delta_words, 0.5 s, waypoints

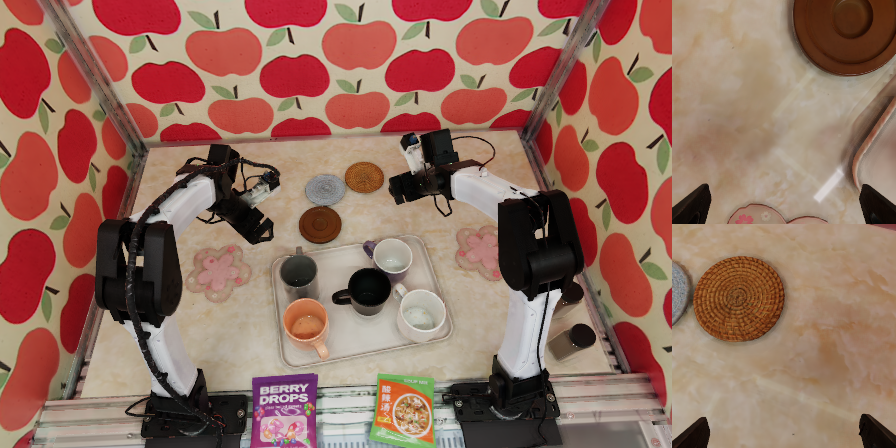R 165 806 636, -27 80 54, 91 4 40, 91. L -199 812 524, 29 94 19, 70 -7 -71, 92. Camera 890, -1 84 54, 100 2 0

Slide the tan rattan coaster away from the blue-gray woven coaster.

R left 100 down 14 away 93 tipaway 16 ccw 8 tipleft 6 open 1 L right 77 down 21 away 30 tipaway 7 cw 28 tipright 7 open 1
